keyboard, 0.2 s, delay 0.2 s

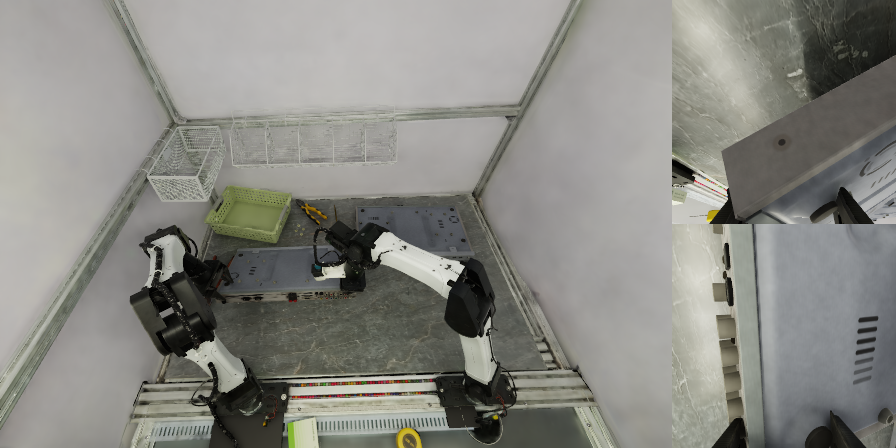R 20 759 384, -20 98 1, -2 -1 100, 50. L -348 759 370, 38 93 -2, 21 -7 97, 51. Camera 885, -1 77 63, 100 2 0

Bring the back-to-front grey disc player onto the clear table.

R> a1 f3 w3 x20 L> a1 f2 w1 x45
